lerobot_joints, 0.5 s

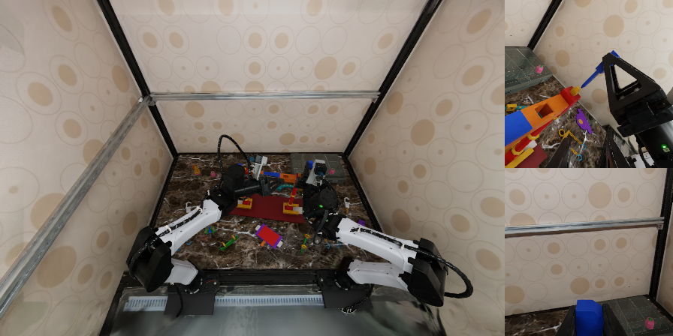R joints 49 67 43 42 57 -12, 322 -159 375, 97 -17 16, -17 -98 -5, 19. L joints -37 79 59 13 33 -36, 285 -39 334, 31 -95 -10, -70 -30 64, 28. Camera -126 71 897, 65 -2 -76, -2 -100 0
{"right_j1.pos": 49.1, "right_j2.pos": 67.5, "right_j3.pos": 42.6, "right_j4.pos": 42.1, "right_j5.pos": 56.6, "right_j6.pos": -11.9, "right_grip.pos": 21, "left_j1.pos": -37.4, "left_j2.pos": 78.9, "left_j3.pos": 58.8, "left_j4.pos": 13.5, "left_j5.pos": 33.0, "left_j6.pos": -35.8, "left_grip.pos": 31}

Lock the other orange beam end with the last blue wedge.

{"right_j1.pos": 49.1, "right_j2.pos": 68.6, "right_j3.pos": 39.5, "right_j4.pos": 46.4, "right_j5.pos": 56.5, "right_j6.pos": -12.7, "right_grip.pos": 7, "left_j1.pos": -37.4, "left_j2.pos": 78.9, "left_j3.pos": 58.8, "left_j4.pos": 13.5, "left_j5.pos": 33.0, "left_j6.pos": -35.8, "left_grip.pos": 31}
